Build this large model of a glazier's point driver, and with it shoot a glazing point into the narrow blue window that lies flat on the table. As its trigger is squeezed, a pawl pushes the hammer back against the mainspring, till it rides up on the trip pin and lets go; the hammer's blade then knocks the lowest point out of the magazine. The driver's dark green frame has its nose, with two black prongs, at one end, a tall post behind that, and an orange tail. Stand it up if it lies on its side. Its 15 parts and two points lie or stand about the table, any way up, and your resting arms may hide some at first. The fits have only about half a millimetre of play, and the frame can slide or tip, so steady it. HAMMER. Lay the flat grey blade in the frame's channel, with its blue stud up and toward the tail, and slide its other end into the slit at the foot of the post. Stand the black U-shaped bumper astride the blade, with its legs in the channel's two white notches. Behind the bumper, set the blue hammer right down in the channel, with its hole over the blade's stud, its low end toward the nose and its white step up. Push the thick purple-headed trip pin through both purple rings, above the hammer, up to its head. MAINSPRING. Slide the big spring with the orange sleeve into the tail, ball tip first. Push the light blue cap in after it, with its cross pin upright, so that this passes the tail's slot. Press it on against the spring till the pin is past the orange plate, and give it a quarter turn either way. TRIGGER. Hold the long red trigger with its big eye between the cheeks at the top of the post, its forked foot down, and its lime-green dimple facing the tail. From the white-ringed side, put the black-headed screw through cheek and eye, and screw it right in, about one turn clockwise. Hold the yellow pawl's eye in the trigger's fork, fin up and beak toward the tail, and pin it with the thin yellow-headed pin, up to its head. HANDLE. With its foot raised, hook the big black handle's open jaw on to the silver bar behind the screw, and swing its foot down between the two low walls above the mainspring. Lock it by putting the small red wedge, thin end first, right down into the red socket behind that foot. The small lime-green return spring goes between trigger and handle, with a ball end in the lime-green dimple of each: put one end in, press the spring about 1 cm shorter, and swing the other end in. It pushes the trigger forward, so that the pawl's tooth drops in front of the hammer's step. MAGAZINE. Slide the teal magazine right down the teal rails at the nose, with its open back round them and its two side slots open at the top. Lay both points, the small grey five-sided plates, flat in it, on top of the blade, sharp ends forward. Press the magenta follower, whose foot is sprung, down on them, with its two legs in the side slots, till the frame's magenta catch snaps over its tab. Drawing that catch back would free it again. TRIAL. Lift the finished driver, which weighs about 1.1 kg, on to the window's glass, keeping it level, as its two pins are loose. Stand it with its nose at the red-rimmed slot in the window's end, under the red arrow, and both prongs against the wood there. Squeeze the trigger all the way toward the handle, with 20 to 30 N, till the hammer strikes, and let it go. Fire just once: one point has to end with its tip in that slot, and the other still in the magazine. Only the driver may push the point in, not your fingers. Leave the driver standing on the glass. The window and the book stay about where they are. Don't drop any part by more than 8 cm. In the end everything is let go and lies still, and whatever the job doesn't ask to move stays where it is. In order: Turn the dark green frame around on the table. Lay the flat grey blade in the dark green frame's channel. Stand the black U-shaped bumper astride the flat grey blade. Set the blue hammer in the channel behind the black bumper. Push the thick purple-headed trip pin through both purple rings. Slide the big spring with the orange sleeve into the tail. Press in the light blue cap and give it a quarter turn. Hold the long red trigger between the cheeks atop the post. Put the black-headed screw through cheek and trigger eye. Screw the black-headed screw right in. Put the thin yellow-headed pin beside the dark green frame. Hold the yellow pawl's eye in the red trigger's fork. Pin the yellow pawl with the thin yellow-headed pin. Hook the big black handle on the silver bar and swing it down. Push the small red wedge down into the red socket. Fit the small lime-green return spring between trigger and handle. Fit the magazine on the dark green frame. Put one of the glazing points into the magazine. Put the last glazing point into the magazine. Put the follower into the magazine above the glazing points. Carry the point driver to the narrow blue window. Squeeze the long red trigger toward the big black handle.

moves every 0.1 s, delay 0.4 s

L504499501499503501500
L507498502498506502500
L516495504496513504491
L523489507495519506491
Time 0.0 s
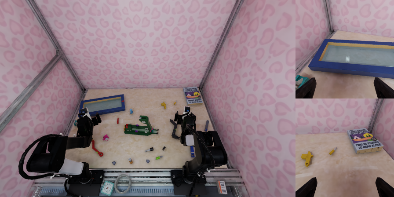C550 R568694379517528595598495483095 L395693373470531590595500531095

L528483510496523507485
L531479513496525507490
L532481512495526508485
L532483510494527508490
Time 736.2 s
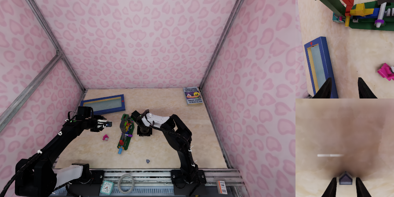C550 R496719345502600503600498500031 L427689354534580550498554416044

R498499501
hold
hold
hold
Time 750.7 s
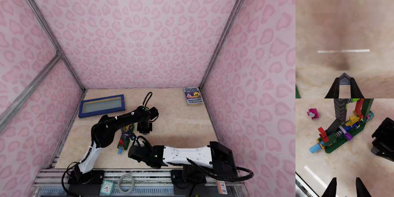C550 R485690315462573556577492563031 L496712348503600494600497499019

L522444545518504478490
L523439548519505476490
L522443541517504479490
L522436549519504477490
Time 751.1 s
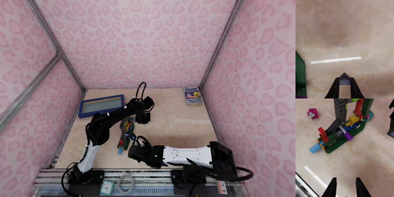C550 R485690315462573556577492563031 L497702364518598508598482498019

L521436553521504477490
L520444542519504480490
L518447548521504480490
L515455548522505483490
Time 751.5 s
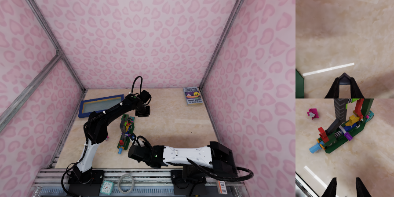C550 R485690315462573556577492563031 L500694374530594518595471494019

L514453555525506483490
L512456554525505485490
L512460555526505486490
L512462556527506487490
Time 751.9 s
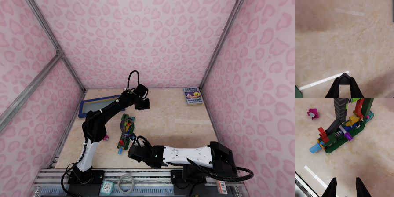C550 R485690315462573556577492563031 L502686385542586529591460487019

L512463551525506487490
L509462551526506488490
L505460550526506489490
L499469533518505495490
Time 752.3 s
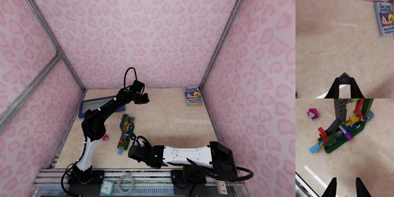C550 R485690315462573556577492563031 L501682398549577541587456478019

L493479515510505500490
L488489496501504505490
L484497485495504509490
L486494486496503507490
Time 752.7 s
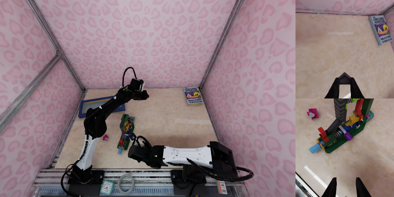C550 R485690315462573556577492563031 L499682409553570549585457470019

L483494483495502508490
L481494482494501509490
L483491486495501507490
L481493483494500508490
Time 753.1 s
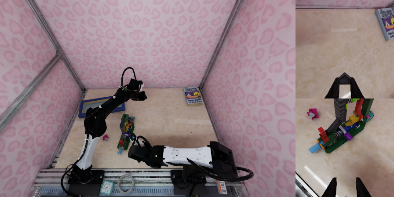C550 R485690315462573556577492563031 L495687404547578541588463470019

L479494482493500510490
L483491487496500508490
L483494484494501509490
L483498481493501510490
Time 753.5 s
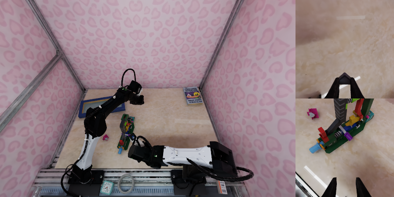C550 R485690315462573556577492563031 L489694397537588530592470474019

L487497485494501508490
L484503483492501509490
L482508481490501511490
L485509484492501509490
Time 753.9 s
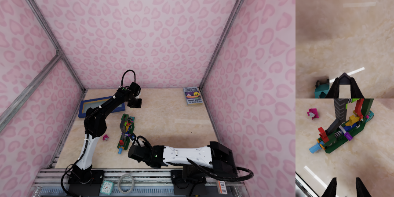C550 R485690315462573556577492563031 L482697390526595519595479477019

L485511484491501510490
L486510485492501509490
L486511485492501509490
L489508489494500507490
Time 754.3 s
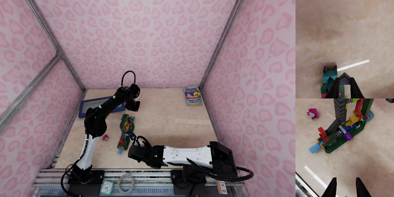C550 R485690315462573556577492563031 L476700383515599508597487478019

L491507491495500506490
L492506492495500505490
L493507492495500504490
L494507492495500504490
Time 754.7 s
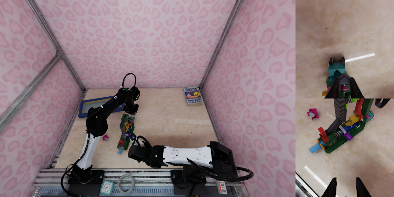C550 R485690315462573556577492563031 L472704379507600501598494479019

L494506493496500504490
L496505494496500503490
L495505494496500503490
L495506494496500503490
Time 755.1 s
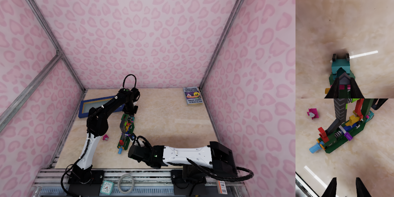C550 R485690315462573556577492563031 L470705376502600496598497479019

L496504495497500503490
L498503496498500502490
L499503497
L499502498
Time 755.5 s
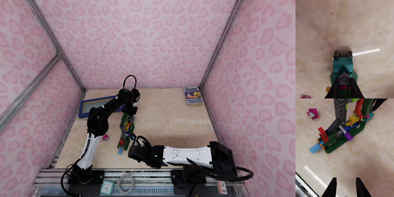C550 R485690315462573556577492563031 L469707375499600493598499479019

hold
hold
R501501504497503500500
R502502508494506501500
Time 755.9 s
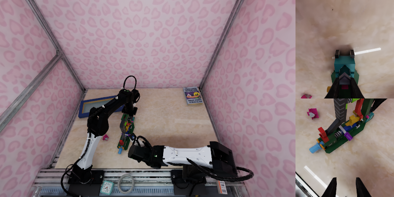C550 R485690315462573556577492563031 L468707374498600492598500479019

R503504513489510502500
R503504518485514503500 L501498502
R501505519481516504500 L502497502
R500506517479517505500 L502498502
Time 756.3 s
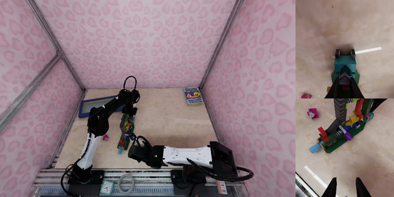C550 R486691316462574556578492563031 L468708374497600491598501479019

R501507516478517505500 L501498501
R502508515478517504500
R502508515477517504500
R501508514477517504500
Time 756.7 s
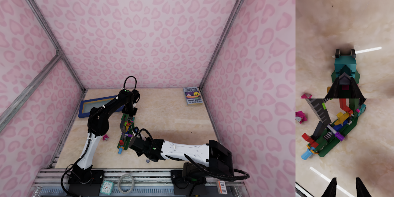C550 R488692323469581550587503549031 L468708374497600491598501479019

R502509514477517505500
R502509513477517505500
R502509513477517505500
R501508513476517505500
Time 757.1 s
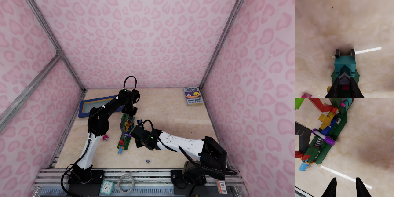C550 R490694330474588539595515529031 L468707374497600491598501479019

R501508513476517505500
R502508512476517505500
R503508511476517505500
R503508511476517504500
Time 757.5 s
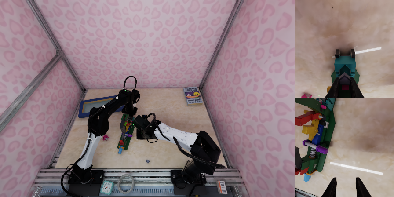C550 R491696336476593527597523509031 L468707374497600491598501479019

R502508511476517504500
R502508511475517505500
R503508510475517505500
R503507509476516505500
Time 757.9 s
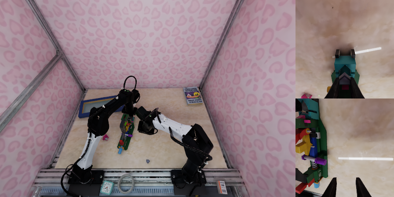C550 R493698344475596511595527482031 L468707374497600491598501479019

R501506503480512503500
R500505500482510503500
R500504498484508503500
R501504500484508503500
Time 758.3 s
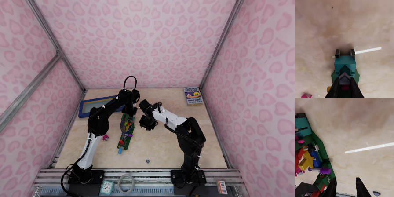C550 R495700351471596498588526460031 L468707374497600491598501479019

R502505502485508502500
R501504500487507502500
R500504499487506502500
R501504498487507502500
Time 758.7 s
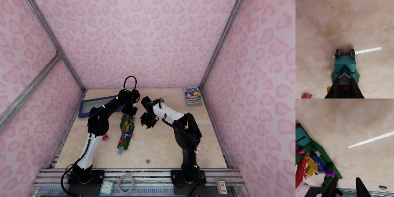C550 R495701353468594490583523449031 L468707374497600491598501479019

R500504499488506502500
R501504497490504501500
R500503495492502501500
R499502494493501500500
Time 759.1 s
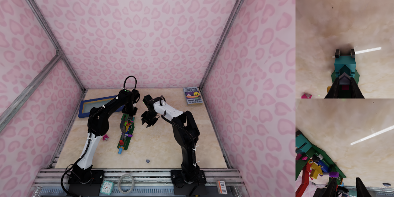C550 R495701355465593486579521442031 L468707374497600491598501479019

R499503494493501500500
R499503495494500500500
R500503495495500500500
R501502496496500500500
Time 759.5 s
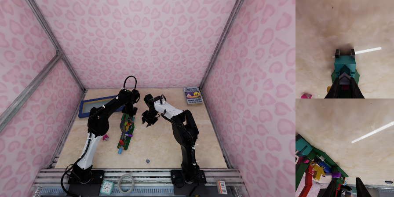C550 R496701356464592484577519439031 L468707374497600491598501479019

R501500498
hold
hold
hold
